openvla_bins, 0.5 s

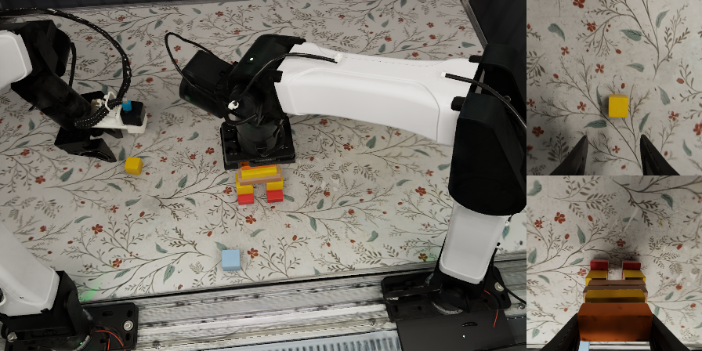R -9 -28 684, -2 31 95, 99 -12 6, 57. L -274 -55 741, 34 47 82, -8 88 -47, 49. Camera 708, 0 -47 -88

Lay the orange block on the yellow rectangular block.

128 128 128 128 128 128 134 128 128 128 128 128 128 130
